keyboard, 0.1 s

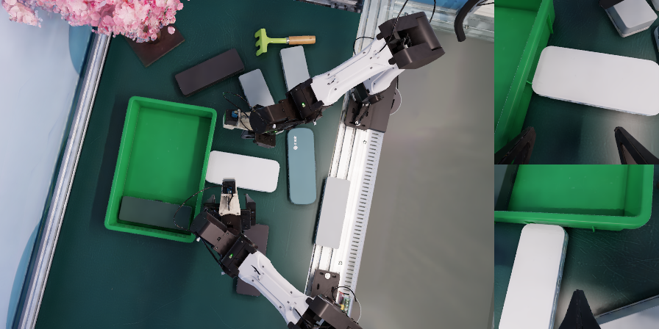R -7 1110 199, -59 79 -15, 2 21 98, 0. L -48 1115 29, -3 77 64, 100 2 3, 84. Camera 1191, 0 99 11, 100 0 0

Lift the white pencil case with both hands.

R> f2 s3 L> d2 f1 e1
